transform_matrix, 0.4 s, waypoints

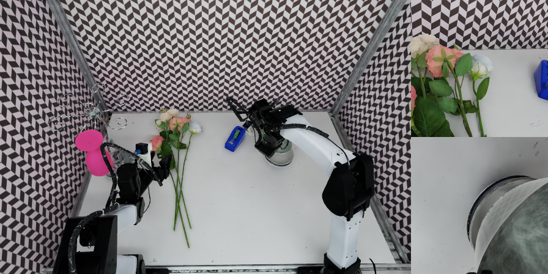R 404 -156 150, 27 -18 -95, 66 -68 32, 2. L 373 246 159, 91 -37 -19, -34 -92 20, 66. Camera -111 82 873, 62 0 -78, -1 -100 -1
right matrix: 0.702 0.659 0.270 0.404 0.709 -0.682 -0.179 -0.156 0.066 0.318 -0.946 0.150; gripper: 0.002
left matrix: 0.246 -0.338 0.908 0.373 0.120 -0.919 -0.375 0.246 0.962 0.201 -0.185 0.159; gripper: 0.066

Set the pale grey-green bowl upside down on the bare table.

right matrix: 0.724 0.625 0.293 0.379 0.567 -0.780 0.264 -0.114 0.394 -0.025 -0.919 0.188; gripper: 0.000
left matrix: 0.514 -0.622 0.591 0.334 0.171 -0.600 -0.781 0.166 0.841 0.502 -0.202 0.178
